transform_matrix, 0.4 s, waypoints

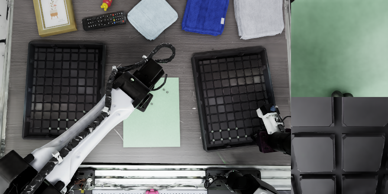R 160 -389 32, -1 0 -100, 12 -99 0, 19. L 297 54 17, -1 1 -100, -50 -87 0, 7. Camera 259 27 609, 7 -1 -100, 1 -100 1
right matrix: 0.993 0.116 -0.012 0.160 0.116 -0.993 0.000 -0.389 -0.012 -0.001 -1.000 0.032; gripper: 0.019
left matrix: 0.869 -0.495 -0.010 0.297 -0.495 -0.869 0.005 0.054 -0.011 0.000 -1.000 0.017; gripper: 0.007

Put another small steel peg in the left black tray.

right matrix: 0.993 0.115 -0.010 0.160 0.115 -0.993 -0.001 -0.388 -0.010 0.000 -1.000 0.043; gripper: 0.020
left matrix: 0.869 -0.495 -0.009 0.297 -0.495 -0.869 0.013 0.054 -0.014 -0.007 -1.000 0.030; gripper: 0.000
